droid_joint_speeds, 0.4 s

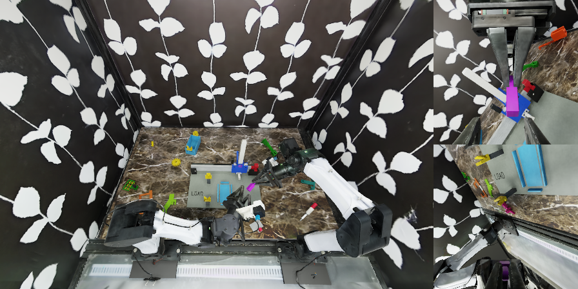R joints 17 81 69 -67 -52 42, 219 -105 224, -9 79 -60, -39 -59 -71, 5. L joints -85 87 36 45 -56 41, 168 -56 223, 87 -49 -7, -39 -59 -71, 43. Camera -124 59 883, 63 0 -77, 1 -100 1

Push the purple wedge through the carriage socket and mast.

[0.00, 0.00, 0.00, 0.00, 0.00, 0.00, 1.00, 0.08, 0.08, 0.05, 0.05, 0.10, 0.02, 0.52]
